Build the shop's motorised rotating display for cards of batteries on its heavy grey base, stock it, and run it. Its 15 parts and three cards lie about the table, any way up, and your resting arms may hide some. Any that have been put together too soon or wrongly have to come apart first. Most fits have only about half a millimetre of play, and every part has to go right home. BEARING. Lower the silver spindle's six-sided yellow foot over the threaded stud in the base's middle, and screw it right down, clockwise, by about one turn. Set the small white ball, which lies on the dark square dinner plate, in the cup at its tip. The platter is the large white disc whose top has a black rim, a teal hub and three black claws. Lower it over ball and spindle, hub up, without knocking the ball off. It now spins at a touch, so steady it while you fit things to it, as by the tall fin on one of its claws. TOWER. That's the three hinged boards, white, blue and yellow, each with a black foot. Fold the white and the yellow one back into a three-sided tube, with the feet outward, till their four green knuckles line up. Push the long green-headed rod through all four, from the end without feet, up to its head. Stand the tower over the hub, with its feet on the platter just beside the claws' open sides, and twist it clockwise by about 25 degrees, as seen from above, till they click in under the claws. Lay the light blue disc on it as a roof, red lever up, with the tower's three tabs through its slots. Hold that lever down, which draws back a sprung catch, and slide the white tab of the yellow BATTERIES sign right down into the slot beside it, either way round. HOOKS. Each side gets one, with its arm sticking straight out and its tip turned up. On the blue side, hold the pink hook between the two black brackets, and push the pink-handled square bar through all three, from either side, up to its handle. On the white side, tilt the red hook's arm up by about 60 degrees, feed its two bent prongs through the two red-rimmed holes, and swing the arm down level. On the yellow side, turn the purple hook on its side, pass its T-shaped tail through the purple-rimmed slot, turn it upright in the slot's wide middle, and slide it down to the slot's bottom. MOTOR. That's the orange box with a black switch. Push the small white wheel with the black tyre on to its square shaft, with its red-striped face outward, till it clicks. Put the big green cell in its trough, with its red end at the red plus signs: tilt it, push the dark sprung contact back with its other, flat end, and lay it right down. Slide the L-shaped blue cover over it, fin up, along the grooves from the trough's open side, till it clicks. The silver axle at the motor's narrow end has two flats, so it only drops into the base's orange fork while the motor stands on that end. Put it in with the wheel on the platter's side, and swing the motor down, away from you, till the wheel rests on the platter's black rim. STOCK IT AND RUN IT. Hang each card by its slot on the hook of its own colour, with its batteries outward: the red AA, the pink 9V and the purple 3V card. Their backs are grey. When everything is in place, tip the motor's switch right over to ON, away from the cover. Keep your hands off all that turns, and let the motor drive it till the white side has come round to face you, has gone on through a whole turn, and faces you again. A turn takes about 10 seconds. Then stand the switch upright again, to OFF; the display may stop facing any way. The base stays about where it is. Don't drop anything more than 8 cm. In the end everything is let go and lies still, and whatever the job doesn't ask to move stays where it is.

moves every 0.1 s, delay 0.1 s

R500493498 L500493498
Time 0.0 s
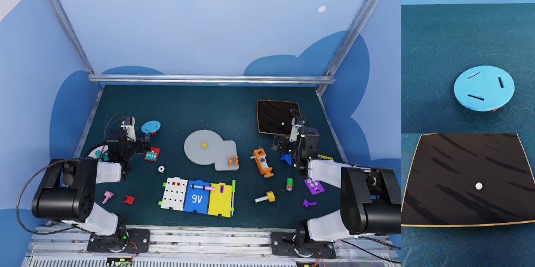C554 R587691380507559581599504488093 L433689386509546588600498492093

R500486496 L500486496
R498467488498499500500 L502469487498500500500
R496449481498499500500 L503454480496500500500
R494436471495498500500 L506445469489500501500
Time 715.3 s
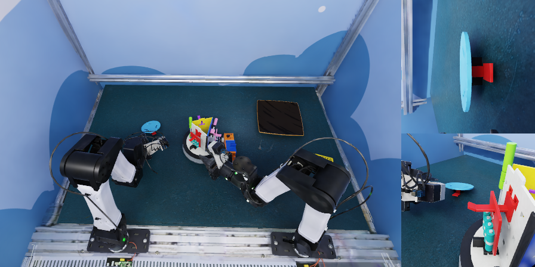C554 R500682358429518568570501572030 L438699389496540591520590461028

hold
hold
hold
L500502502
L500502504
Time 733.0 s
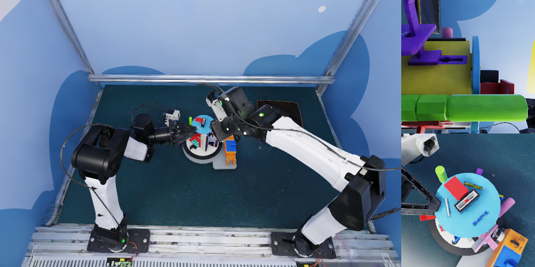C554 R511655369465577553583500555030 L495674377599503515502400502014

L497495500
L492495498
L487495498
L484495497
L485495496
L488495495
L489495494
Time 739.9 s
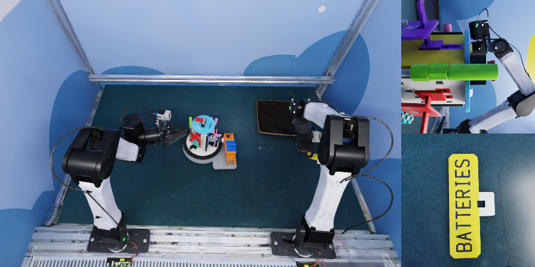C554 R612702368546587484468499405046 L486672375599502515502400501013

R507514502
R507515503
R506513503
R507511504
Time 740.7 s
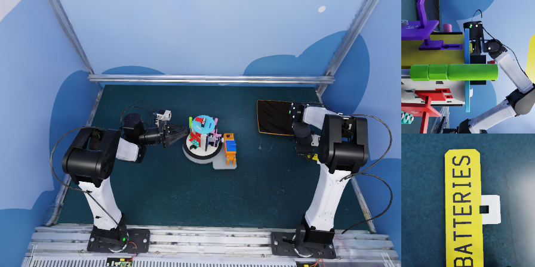C554 R614708368547587484467500405046 L486672375599502515502400501013

R506507502
R505506502
R504505502
R504504502
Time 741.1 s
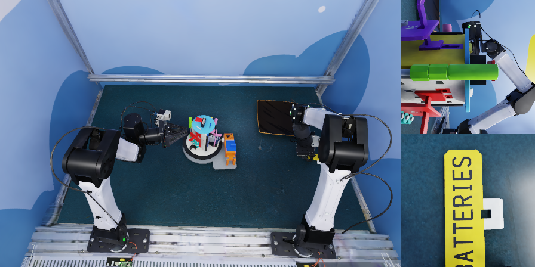C554 R614709368547587484468500405046 L486672375599502515502400501013

R504503502
R504503501
R503503501
R501503500
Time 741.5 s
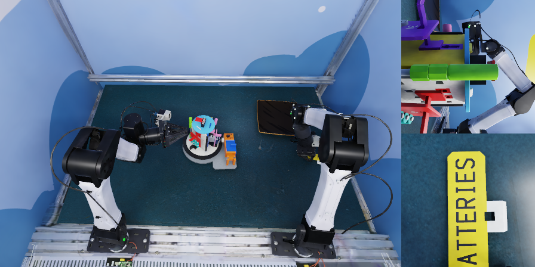C554 R615709368547587485468501405046 L486672375599502515502400501013

R500503500
R499503500
R499503499
R499502499
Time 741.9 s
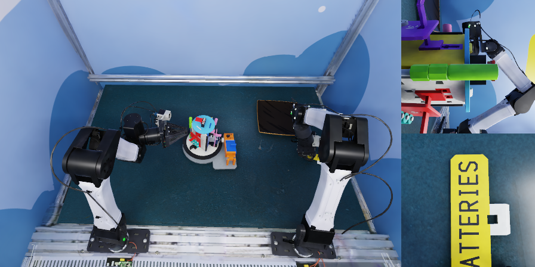C554 R616709369548587485468501405046 L486672375599502515502400501013

R499503499
R499502499
R499502499
R499502499
R499502499
R499502499499499501496
R499502499
R499502499
R498502498
R498502498
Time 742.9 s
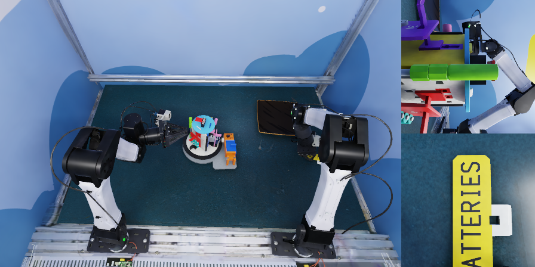C554 R616709369548587486469501405043 L486672375599502515502400501013

R498502498
R498502498499500501482
R498502498499500501482
R498502498499500501490
R497502497499500501495
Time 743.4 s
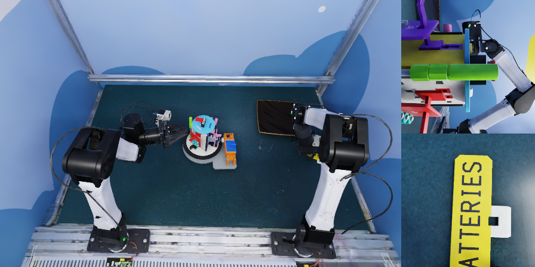C554 R616709369548587486469502405030 L486672375599502515502400501013

R498502497499500501495
R498502497499500501495
R498502497499500501479
R498502497
R498502497
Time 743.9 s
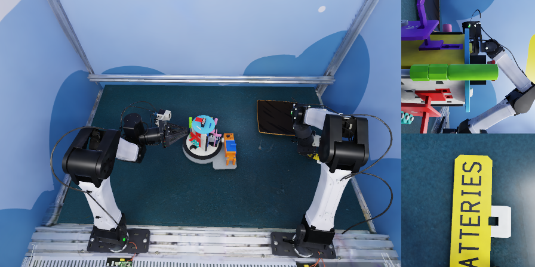C554 R616709369548586486469502405029 L486672375599502515502400501013

R498502497
R498502497
R498502497
R498502497
R498502497
R498502497
R498502497
R498502497
R498502497
R498502497
R498502497
R498502497
R498502497
R498502497
R498502497
R498502497
R498502497
R498502497
R498502497
R498502497
R498498497
R498495497
R497487497
R498479497
R498476497
R498473500
R500474505503500500490
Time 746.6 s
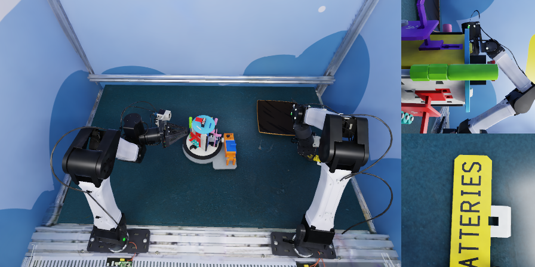C554 R615709367546587482469497405029 L486672375599502515502400501013

R501474509505500499490
R502475510506500498490
R503475511507500497490
R503475512507500497490
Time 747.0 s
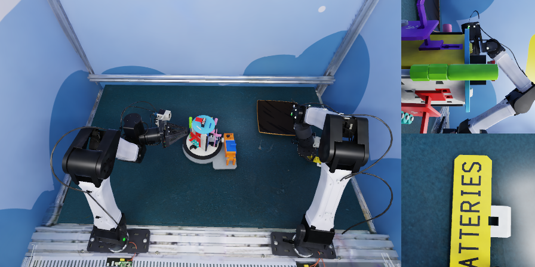C554 R614709365545587480469494405029 L486672375599502515502400501013

R503475512507500497490
R503477512507500497490
R503481509506500497490
R503489505503500497490
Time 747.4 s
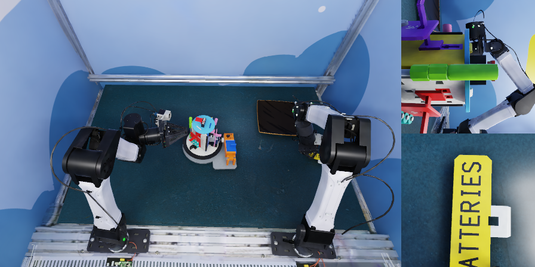C554 R615704368545588484469498405029 L486672375599502515502400501013

R502497501
R502501500
R503501500
R503501500
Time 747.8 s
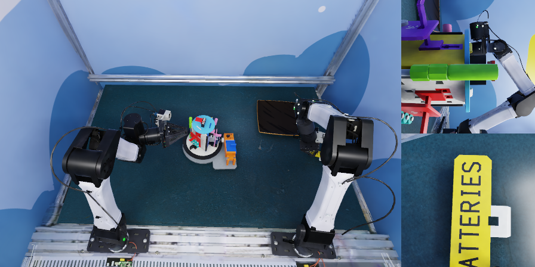C554 R615702368546587485469500405029 L486672375599502515502400501013

R502502500
R500502500
R500502500
R500503500
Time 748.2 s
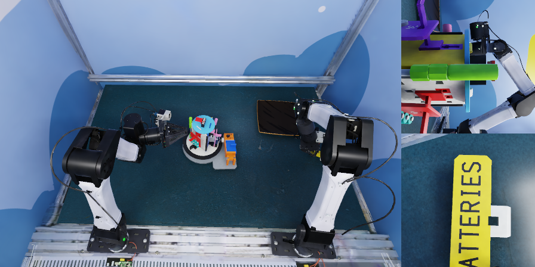C554 R616702368547587485469501405029 L486672375599502515502400501013

R500503500
R500503500
R500503500
R500503500
R499503500
R499502500
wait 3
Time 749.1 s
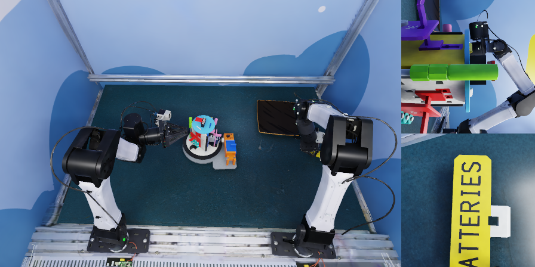C554 R616702368547587485469500405029 L486672375599502515502400501013

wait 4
R494497501502498502490 L499497498503500501500
R487494502504496503490 L499495496505500503500
R473482501509492506490 L496487489513501509500
R459470500514488510490 L493478483520502514500
R447454502521484513490 L493471478530503520495
R441447506525481515490 L495475478534504525495
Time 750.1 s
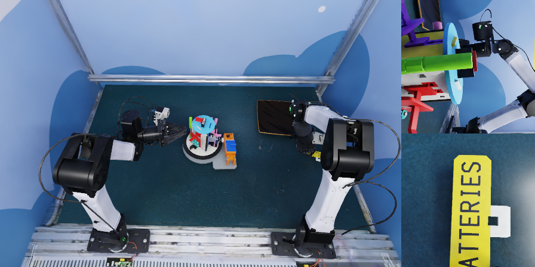C554 R609699368545589494475506403029 L485667373599507515509401487012

R437450505525480517490 L500488484535504528500
R435455504524479518490 L503499488535504531500
R433461503524478518490 L507507493535504532500
R430463503525477518490 L509506497537504533500
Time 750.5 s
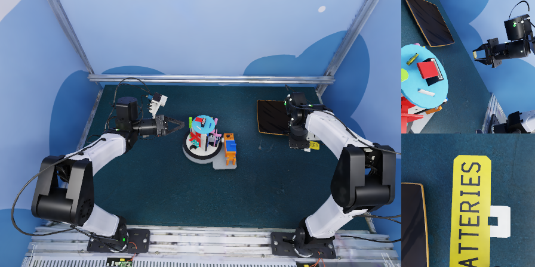C554 R591683369532591525491529405029 L484657372595523520530419449007

R427464505527475519490 L512504505539504532495
R425464507529475520490 L513502513541504532495
R424463508530475520490 L516505522539503530500
R422461509531474520490 L517508528537502528500
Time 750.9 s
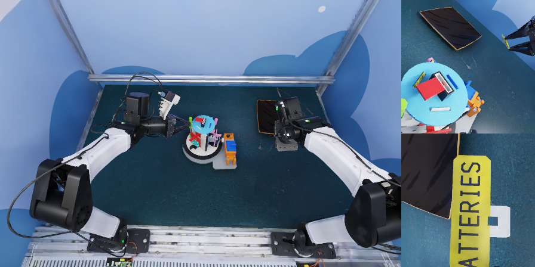C554 R570674369511585552506551414029 L490657374588539528545455423000

R421458509533474521490 L516513529530501523500
R421455509534474521490 L513513528526501520500
R420453508535474522490 L509505522520501514500
R419450509537474523490 L506498517516501509500
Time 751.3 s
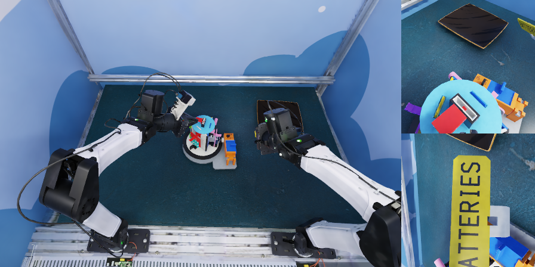C554 R548668370484569571515573433029 L495662381579548538549488413000

R417452507538473523490 L504494509511501505500
R416453505540472524490 L503494505508501503500
R418458504539473524490 L504495502505501502500
R422459501539474524490 L504495500504502501500
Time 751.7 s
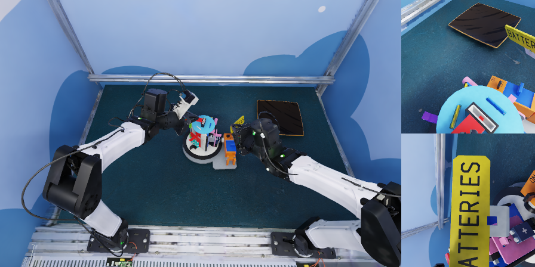C554 R525665372456543579514590459029 L496662384576548543549498413000

R434454499537477523490 L504495500503502501500
R444449496535479522490 L505495499503502501500
R462448494530484518490 L504496499
R472452490524486515490 L502499499
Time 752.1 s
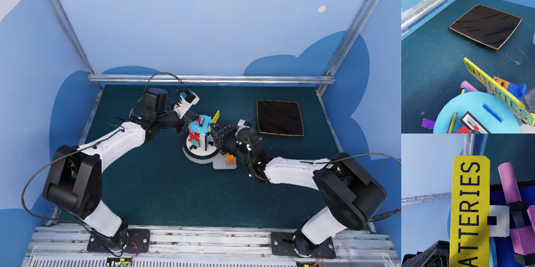C554 R508666376440519578507598481029 L496661385577548543549501413000

R475453485520486512490
R478455483517486511490
R478457482516486510490
R478459481514486510490
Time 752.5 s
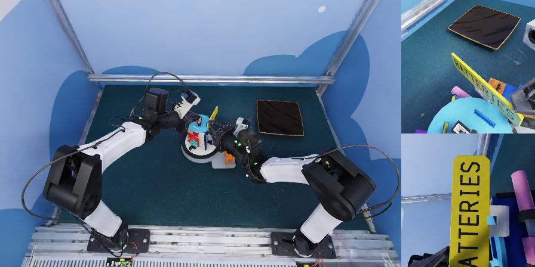C554 R507664378440512579504599489029 L497661384577548543548502412000

R479461481514486509490
R479462481513486509490
R479464481512486508490
R490475490508492505490
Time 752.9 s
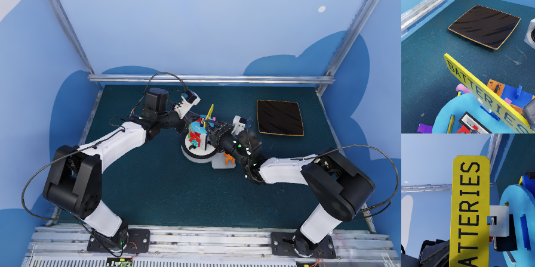C554 R502659374433504574501600495029 L497661384577548543548502412000

R502483501506499503490
R506489504503502502490
R506493504502503501490
R506497505
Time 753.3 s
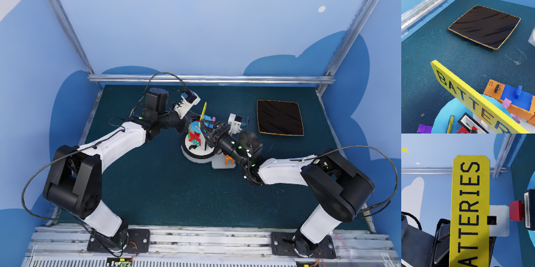C554 R499655372428497569497600501029 L497661384577548543548502412000

R505499504
R503502503
R502502502
R502502502
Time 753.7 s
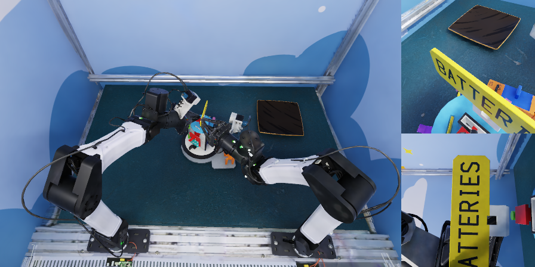C554 R499654372428496570497600502029 L497661384577548543548502412000

R501503502
R501502501
R501502501
R500503500
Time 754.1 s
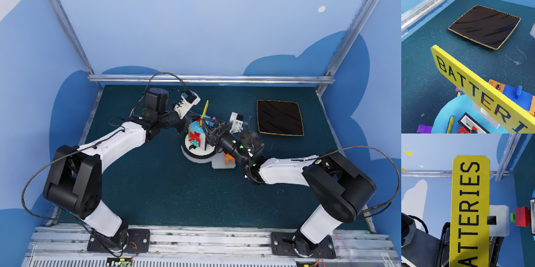C554 R500654373429496571497600502029 L497661384577548543548502412000

R500503500
R500502500
R500502500
hold
hold
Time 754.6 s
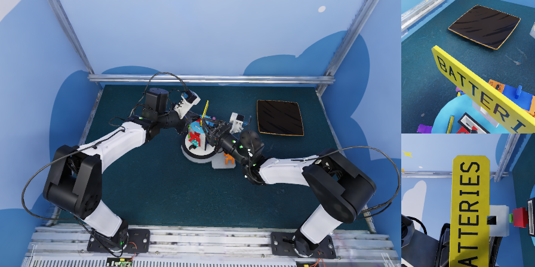C554 R500654373429497571497600502029 L497661384577548543548502412000

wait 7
L499500500
L498501501500498500500
L496501502500497500500
L494502503500496499500
R500501501 L492503504500494499500
R501501502 L492504503500494499500
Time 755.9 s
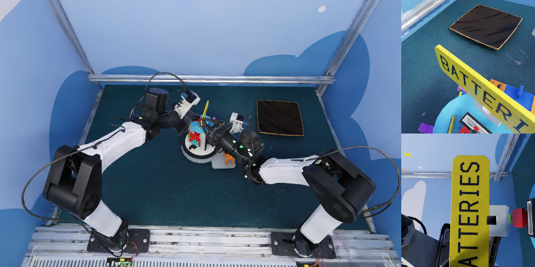C554 R500654373430497571497600502029 L497661385576548544549502413000

R500502502 L492507502500494499500
R499503502500498500490 L493507502500495499500
R497504501 L496506500501497499500
R497504501500497501490 L498506500
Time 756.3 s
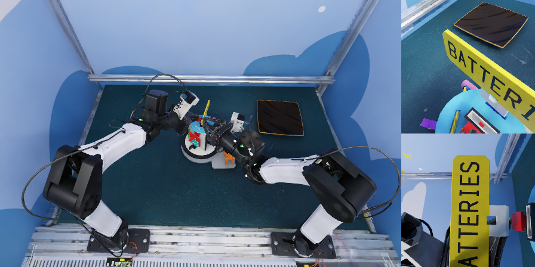C554 R501654374430497571497600502029 L496662385575548546552501415000

R495505501500497501490 L499508499
R495506501500496501490 L499509499
R494507502500496501490 L499510499
R494506502500496501490 L499511499
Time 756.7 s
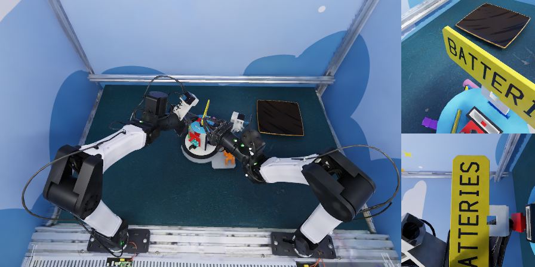C554 R501654374429497570497600502029 L495663386574547547553502415000

R494505502500497501490 L499513499
R495503501500497502490 L499513499
R495503501 L499514499
R496504501 L499514499
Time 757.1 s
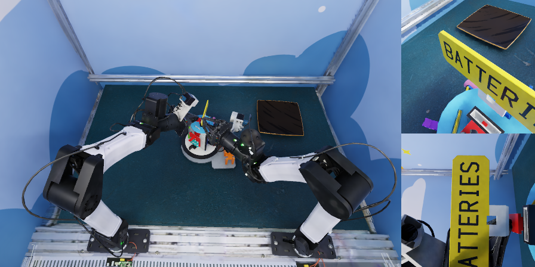C554 R500655374428496569497600502029 L495664386575546548553503415000

R496504501 L499514499
R497503500 L499514498
L498514497497499501500
L498514497497499501500
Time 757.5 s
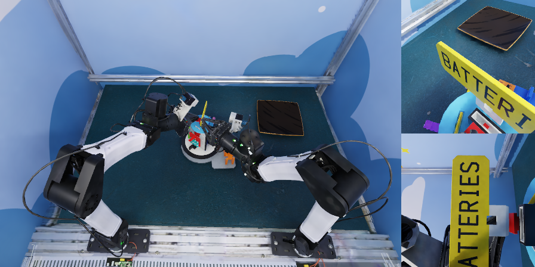C554 R500656374427496568496600502029 L496664386575545549553503415000

L498514497497499501500
L498514497496499502500
R500502500 L498513497496499502500
L499513496495500502500
